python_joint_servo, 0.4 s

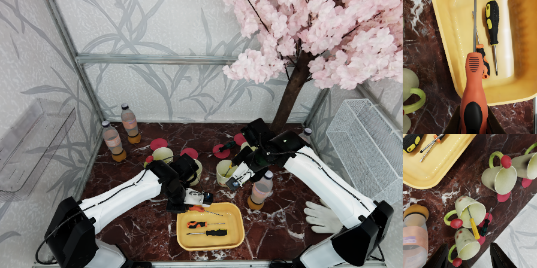R joints 35 87 91 -70 -5 -102, 275 -95 241, 27 31 -91, 61 68 41, 48. L joints -42 82 64 -61 9 54, 191 93 128, 3 -25 -97, -99 12 -6, 25. Camera -142 51 886, 67 -1 -74, 1 -100 2
right.servo_j([0.607, 1.523, 1.587, -1.215, -0.093, -1.786])
right.gripper.move(0.048)
left.servo_j([-0.738, 1.424, 1.117, -1.056, 0.152, 0.945])
left.gripper.move(0.025)

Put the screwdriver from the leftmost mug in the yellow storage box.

right.servo_j([0.593, 1.839, 1.856, -1.284, 0.108, -1.838])
right.gripper.move(0.051)
left.servo_j([-0.904, 1.351, 0.869, -0.779, 0.212, 0.712])
left.gripper.move(0.000)
